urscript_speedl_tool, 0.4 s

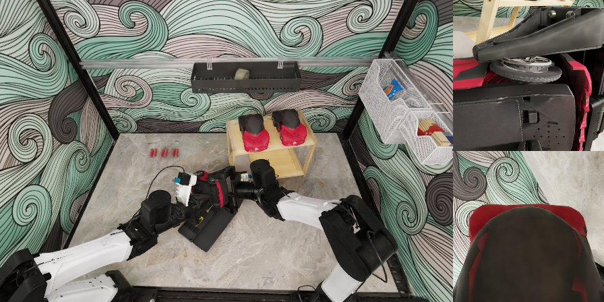R -65 675 429, -94 26 23, 11 85 -51, 89. L -79 669 390, 76 28 59, 65 -42 -63, 3. Camera 859, -3 75 66, 100 4 0

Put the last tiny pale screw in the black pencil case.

speedl(in_tool([-0.004, 0.004, 0.002, -0.01, -0.02, 0.00]), a=5) # right
rq_move(63) # right
speedl(in_tool([-0.005, 0.002, -0.011, -0.01, 0.01, 0.00]), a=5) # left
rq_move(255) # left
